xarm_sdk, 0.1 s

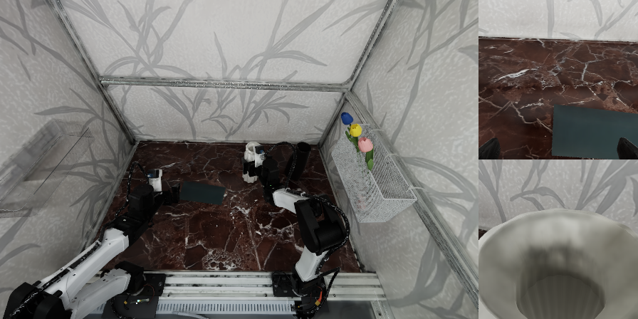R 489 -134 173, 92 32 -21, 33 -94 0, 93. L 330 228 171, 90 -11 -43, -8 -99 9, 93. Camera -86 -54 865, 63 -2 -78, 0 -100 3
right.set_servo_cartesian([488.5, -133.6, 172.6, -179.0, -77.9, 18.3])
right.set_gripper_position(845)
left.set_servo_cartesian([329.8, 228.0, 170.8, 168.0, -64.2, 6.4])
left.set_gripper_position(850)

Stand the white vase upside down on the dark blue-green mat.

right.set_servo_cartesian([492.4, -132.4, 175.7, -179.5, -77.4, 18.8])
right.set_gripper_position(850)
left.set_servo_cartesian([311.3, 200.7, 188.4, 163.6, -60.5, 4.8])
